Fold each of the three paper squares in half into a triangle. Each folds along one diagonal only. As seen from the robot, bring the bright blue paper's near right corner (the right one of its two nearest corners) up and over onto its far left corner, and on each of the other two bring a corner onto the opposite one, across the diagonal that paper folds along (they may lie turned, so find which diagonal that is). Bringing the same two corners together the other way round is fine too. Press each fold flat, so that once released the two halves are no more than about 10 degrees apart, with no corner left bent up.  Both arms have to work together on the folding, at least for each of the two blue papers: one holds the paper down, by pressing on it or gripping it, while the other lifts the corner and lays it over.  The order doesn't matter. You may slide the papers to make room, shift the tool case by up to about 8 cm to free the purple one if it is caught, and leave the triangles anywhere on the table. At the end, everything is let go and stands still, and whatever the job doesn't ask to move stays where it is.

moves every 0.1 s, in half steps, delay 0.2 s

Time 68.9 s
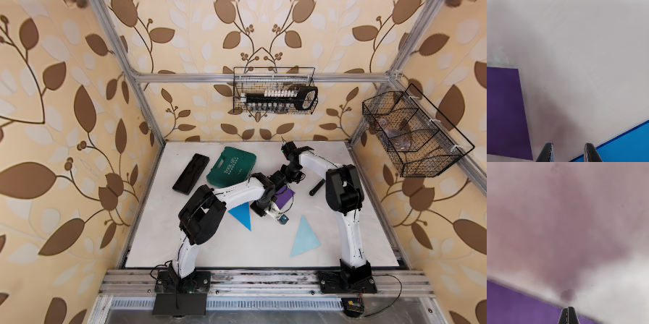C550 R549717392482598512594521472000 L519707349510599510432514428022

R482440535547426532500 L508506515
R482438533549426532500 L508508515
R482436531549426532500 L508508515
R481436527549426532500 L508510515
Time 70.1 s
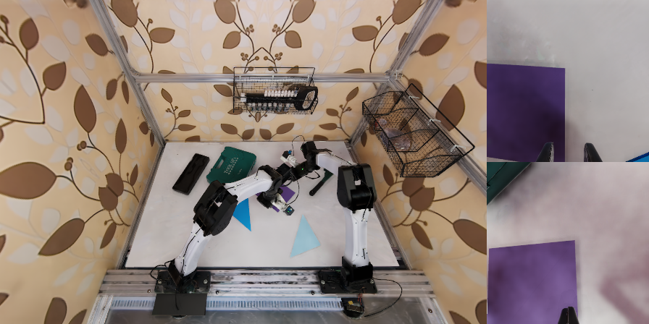C550 R546712394434575504557547567000 L526709359510599510432514428022

R497474504518466518500 L501512504
R497476506514478514500 L498510500
R499478510509488511500 L498508500498500500500
R501480508507494509500 L498506496
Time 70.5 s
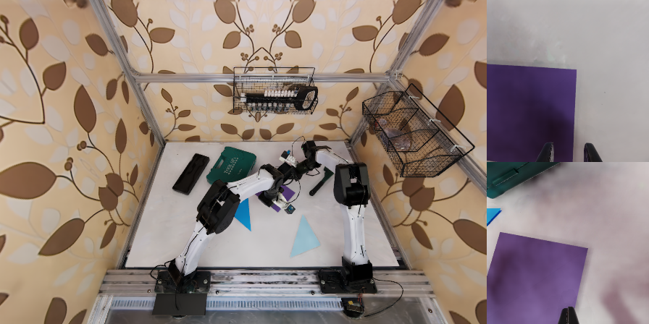C550 R545712395429570497540544580000 L527710360509599510432514428022

R501480510505496507500 L498506496
R502478512505498507500 L498506496
R502480512505500505500 L498506496
R503480510505500505500 L498506496
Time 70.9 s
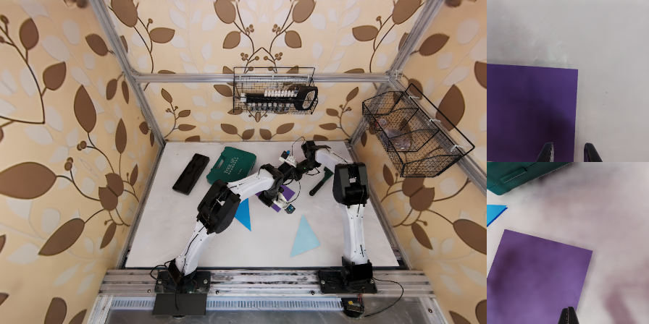C550 R545712394428569496538544581000 L527710360509599510432514428022

R503484510505500505500 L498506496
R501486508 L498506496
R499490504 L499504496
R498496500
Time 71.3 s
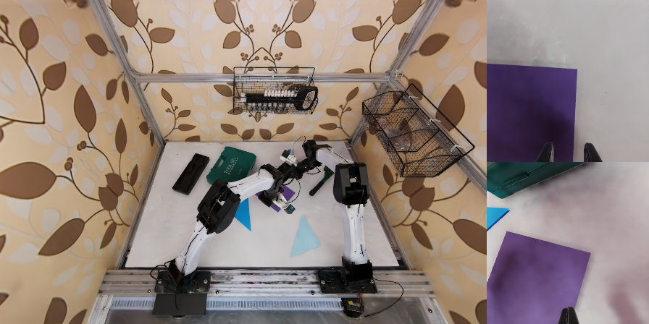C550 R546710396426567497537543582000 L526711360509599509432513428022

hold
hold
R493508493503502496500 L502506500
R486516488507502491500 L502510504500504498500
R480522472506502487500 L501514506
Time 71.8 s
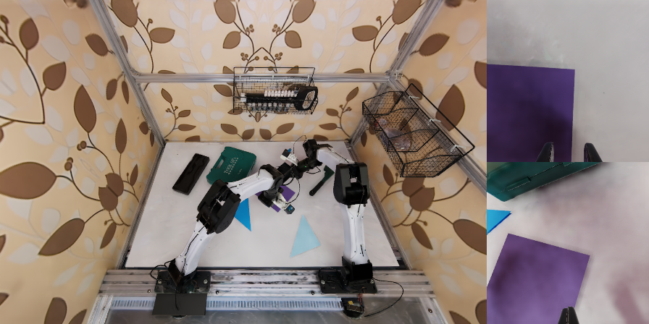C550 R545710396426567498536543582000 L526711360509599509432513428022

R476510467508500487500 L501516508
R475494481511498491500 L501520506
R485490496513500494500 L502526504
R497502508511502494500 L502532502
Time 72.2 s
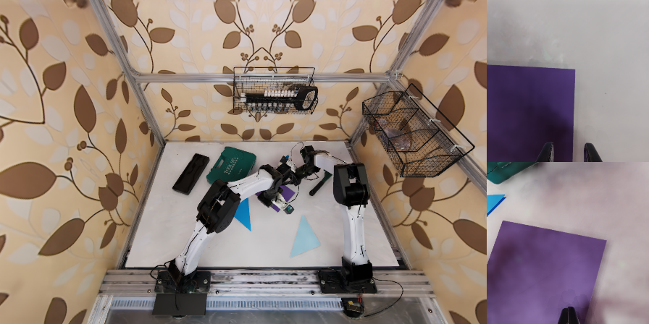C550 R542716389428569495537544582000 L526713361510599509431513429022

R503512506507502493500 L504534501
R501514506507502493500 L502532502
R502522502505502493500 L502530502
R501526496501502494500 L500524500
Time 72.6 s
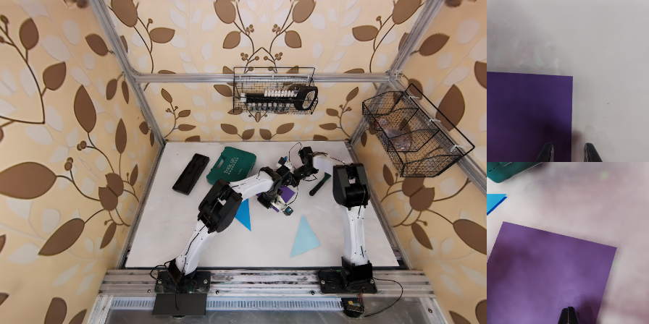C550 R542717390428569497537542583000 L526718360509599509431512429022

R503524494499502494500 L500520500500500500500
R503522494497502494500 L500512500
R503522494497502492500 L502506502
R503522492497502492500 L502506502
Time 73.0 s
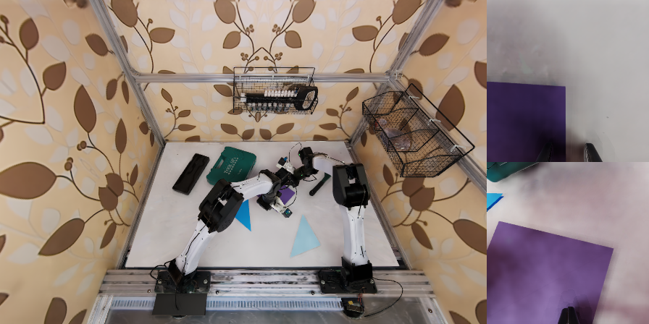C550 R542718390428569497537541583000 L526720360509599509431512429022

R503522494497502494500 L502506502
R503522494497502494500 L502506502
R503522494497502494500 L502506502
R503522494497502492500 L502506502
R503520492497502492500 L502506502
R503520492497502492500 L502506502
R503516492497502492500 L519498520505500495500
